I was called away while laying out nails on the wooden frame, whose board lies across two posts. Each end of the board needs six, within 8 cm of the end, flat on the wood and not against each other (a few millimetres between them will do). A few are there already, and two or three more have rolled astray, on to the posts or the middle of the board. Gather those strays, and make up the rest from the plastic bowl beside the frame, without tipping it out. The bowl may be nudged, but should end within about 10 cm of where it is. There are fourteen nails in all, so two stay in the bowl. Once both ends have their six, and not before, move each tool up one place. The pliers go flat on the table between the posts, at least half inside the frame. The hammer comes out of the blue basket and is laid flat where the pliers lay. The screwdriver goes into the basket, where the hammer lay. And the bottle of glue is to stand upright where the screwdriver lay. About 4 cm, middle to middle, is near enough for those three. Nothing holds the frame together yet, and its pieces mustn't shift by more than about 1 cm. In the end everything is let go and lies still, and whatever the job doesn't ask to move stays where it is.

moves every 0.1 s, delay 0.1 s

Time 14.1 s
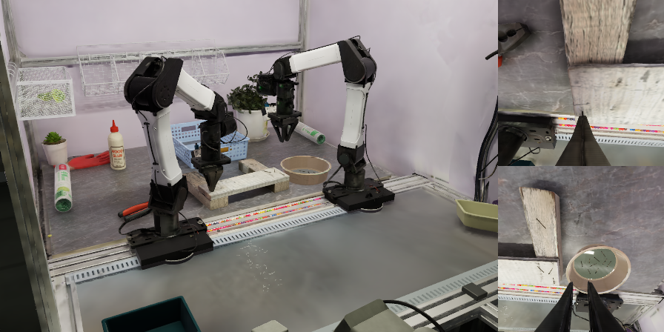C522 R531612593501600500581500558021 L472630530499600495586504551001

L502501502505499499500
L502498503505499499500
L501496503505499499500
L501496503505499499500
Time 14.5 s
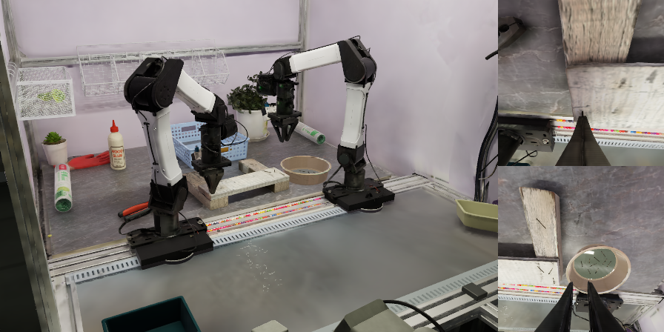C522 R531612593501600500581500558021 L472631530499600495585503552001

L501496503504500499500
L501496503504500499500
L501496503504500499500
L500496502503500500500
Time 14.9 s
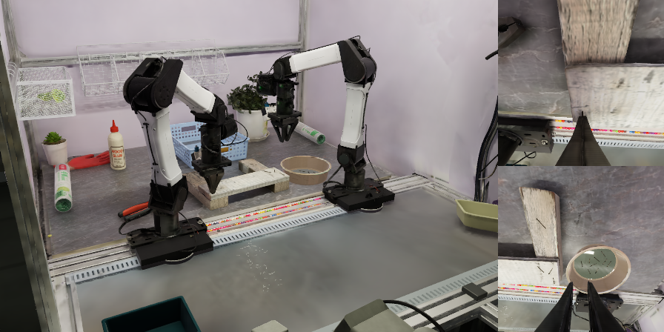C522 R531612593501600500581500558021 L473631530500600497585502552001

L499497501
L498499500
L498500500
hold
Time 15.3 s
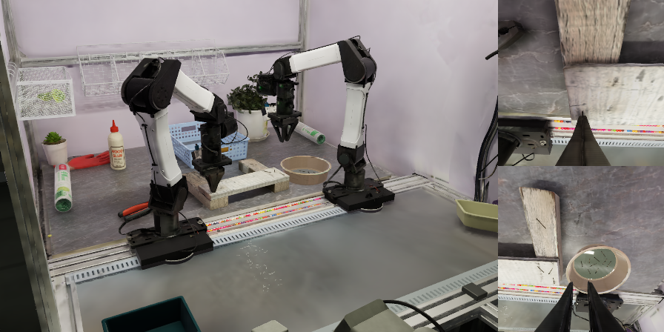C522 R531612593501600500581500558021 L473630530500600499585500552001

hold
hold
hold
L499499499500500500514
L499500499500500500510
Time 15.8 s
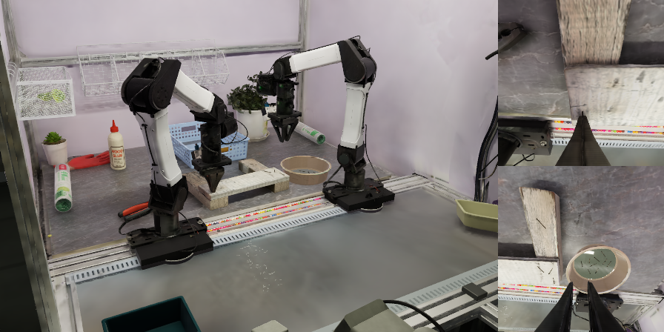C522 R531612593501600500581500558021 L473630531500600500585500552004

L499500499500500500506
hold
hold
hold
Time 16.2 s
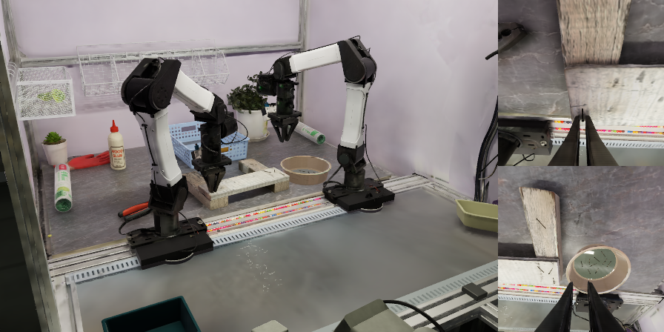C522 R531612593501600500581500558021 L473630531500600500585500552010

hold
L494486502
L489473504499501500500
L489468506
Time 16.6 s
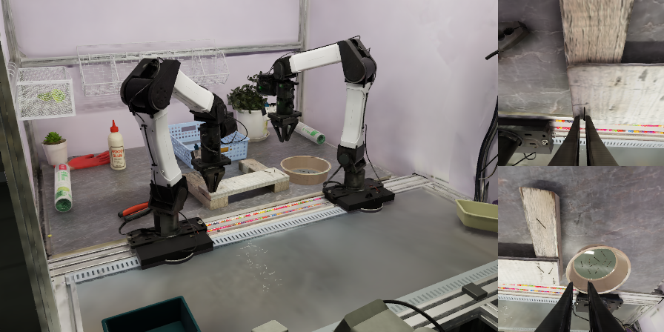C522 R531612593501600500581500558021 L471628530499600498585502553010

L482472511501503499500
L474481511499505500500
L467486512498505500510
L467486515499507499510
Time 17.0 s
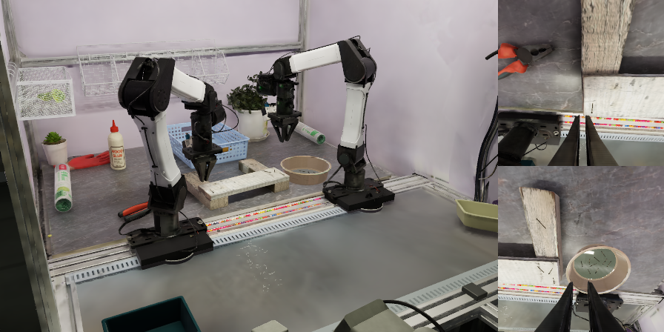C522 R531612593501600500581500558021 L465622533499600499584501554012

R488506501500493500500 L468486517500508499506
R476512502500486500500 L468487517500509499500
R466517503500480500500 L468488518500509499500
R461521506500478500500 L468489519500509499500
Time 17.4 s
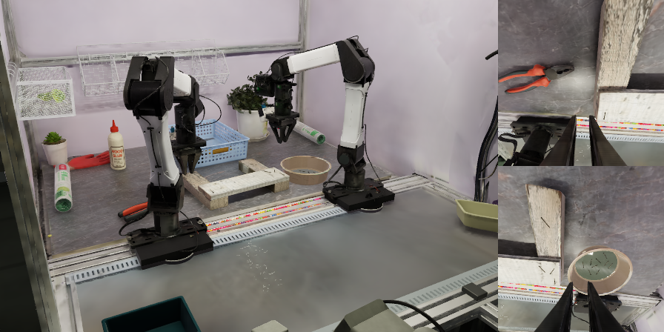C522 R528614592501600499577500564021 L453618537499600499585501553020

R459520507500477501500 L468489519500509499500
R459519508500476501500 L468489519500509499500
R459519507500476501500 L467489519500508498500
R460520506500476501500 L466489520500508498500
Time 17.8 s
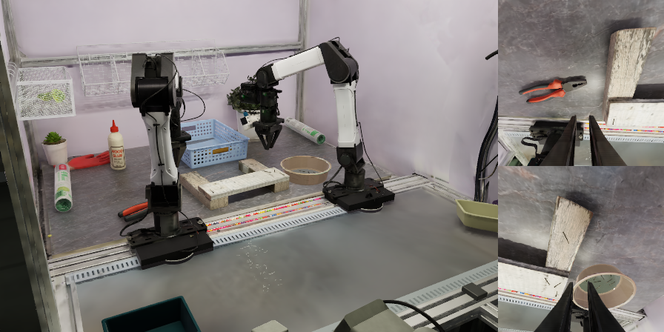C522 R515620593502600499558500581021 L440615542499600499586502550020

R472515504500482501500 L478493515501507498500
R481519503500484501500 L481494515501508498500
R488522503500485501500 L483494513501507498500
R489526503500485500500 L479493516501505498500
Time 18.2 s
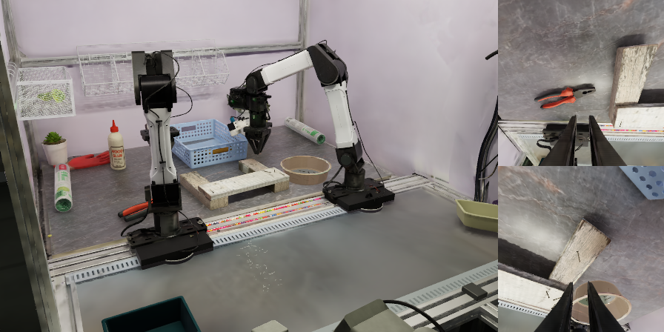C522 R508624594500600500545500589021 L433613545499600498588502547020

R493525501499488499500 L486495514501504498500
R497524499498491498500 L489496512501504498500
R499521499498494498500 L491496511501504498500
R500521499498496498500 L489496511501503498500
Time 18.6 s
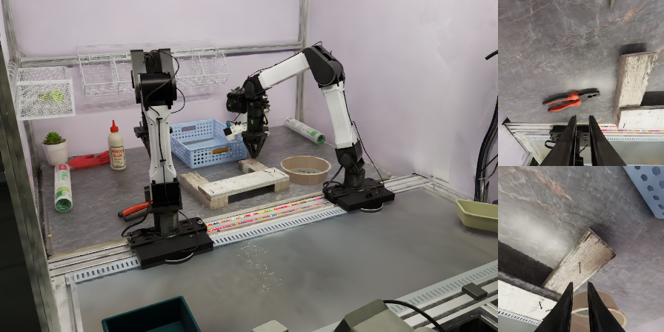C522 R506628595499600501535499594021 L427611547499600498589502545020

R501521498498497498500 L490496511501503498500
R501521498498498498500 L491497511501502498500
R501520498498498498500 L491497511501502498500
R501519498498498498500 L491498511502502498500
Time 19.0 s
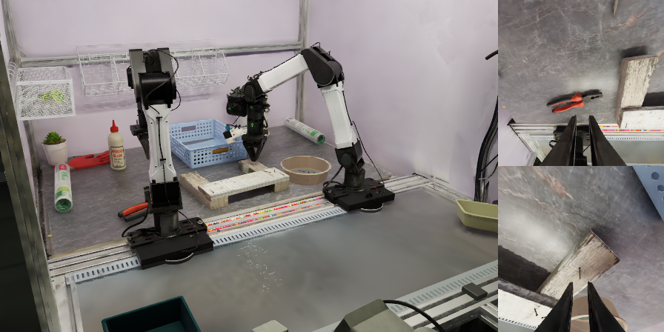C522 R506631595499600501533499594021 L424610549499600498590502544020

R502518498498498498500 L492498510502502499500
R502516498498498497500 L494499509
R502514498498498497500 L496499509
R502513498498499497500 L497499509
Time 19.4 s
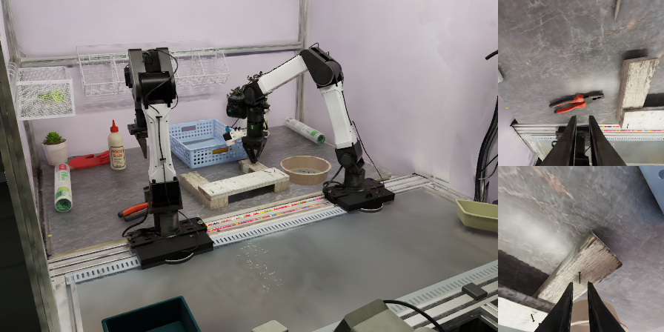C522 R506633595499600501532499595021 L423610549499600498590502543020

R502512498498499498500 L497499509
R502511498498499498500 L497499509
R502511498498499498500 L498500507
R502510498498499497500 L499500505
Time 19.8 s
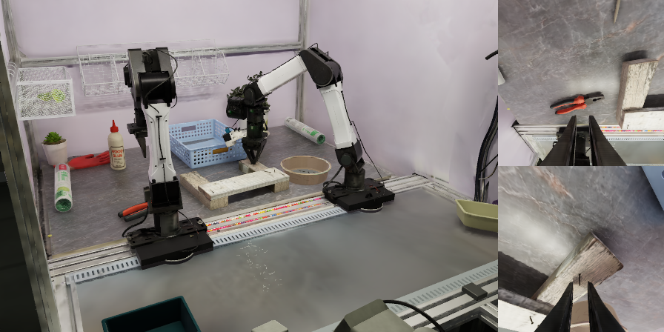C522 R505634595500600501532499595021 L422610550499600498590502543020

R502507498 L500500504
R501503499 L501500503
R501502499 L501500502
R501502499
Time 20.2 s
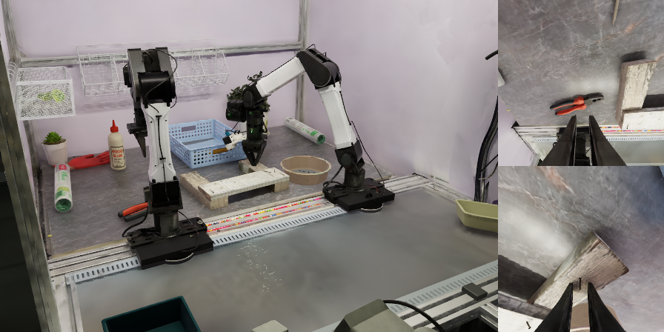C522 R506635595501600500531500595021 L422610551500600499590501543020

R501502499
R501502499
R501502499499500500480
R501502499499500500480
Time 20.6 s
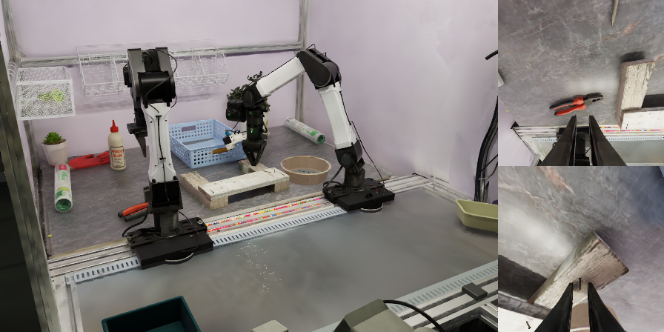C522 R506635595501600500531500595013 L422610551500600499590501543020

R501502499500500499495
R501501499
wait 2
R503479495500507499500
R504457490500514499500
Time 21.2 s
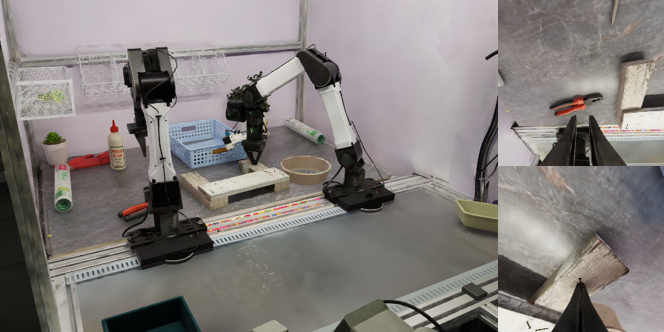C522 R506635595501600500531500595000 L422610551500600499590501543020

R508451478500518500500
R507448471502521502500
R509457473502518503500
R513471471501521502500
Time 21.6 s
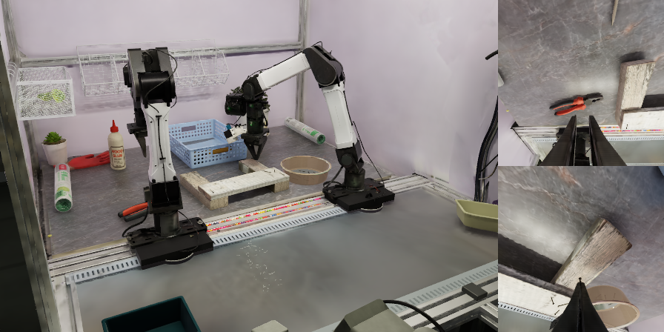C522 R507624586502600499544500590000 L422610551500600499590501543020

R516483469501523501500
R518491464501526500500
R514493462502526502500
R511494464502528503500
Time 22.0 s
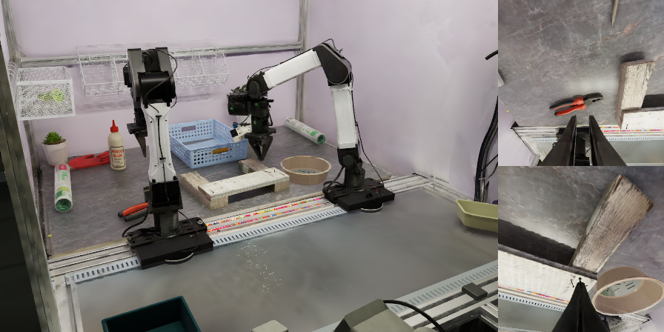C522 R513624574505600498559498580000 L422610551500600499590501543020

R509496468503528505500
R502493481503523506500
R500494484503521506500
R498494486503520507500
